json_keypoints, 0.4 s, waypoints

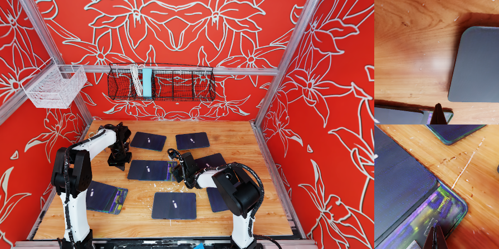R 369 -30 19, 54 50 -68, 68 -73 0, 0. L 351 235 52, -16 0 -99, 3 -100 0, 0. Camera -120 -68 860, 70 -2 -71, -1 -100 3
{"right": {"points": [304.0, -89.7, 101.1, 361.8, -22.9, 19.3, 375.4, -37.5, 19.4]}, "left": {"points": [370.3, 235.6, 170.1, 351.1, 225.0, 51.7, 350.5, 245.0, 51.7]}}

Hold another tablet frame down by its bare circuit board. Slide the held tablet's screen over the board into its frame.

{"left": {"points": [385.4, 242.0, 138.1, 363.5, 231.9, 20.1, 363.1, 251.9, 20.2]}}
